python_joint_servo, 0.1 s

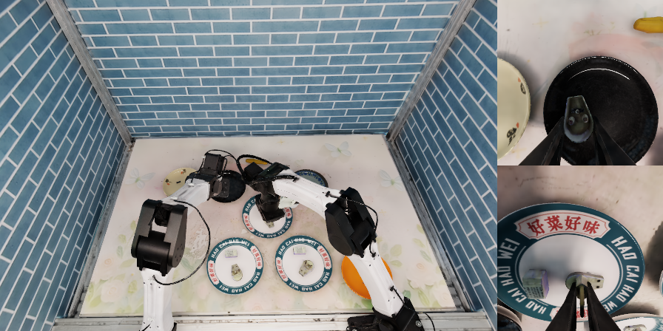R joints 38 136 115 -69 0 112, 361 -27 26, -2 0 -100, -96 -27 2, 12. L joints -19 125 89 -23 -5 -8, 503 144 31, 51 -8 -86, -17 -99 -1, 37. Camera -78 74 899, 61 -5 -79, -10 -99 -1
right.servo_j([0.661, 2.373, 2.002, -1.211, -0.005, 1.949])
right.gripper.move(0.012)
left.servo_j([-0.332, 2.180, 1.549, -0.399, -0.091, -0.147])
left.gripper.move(0.037)

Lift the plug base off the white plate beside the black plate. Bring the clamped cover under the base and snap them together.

right.gripper.move(0.000)
left.servo_j([-0.317, 2.231, 1.801, -0.760, -0.030, -0.160])
left.gripper.move(0.031)
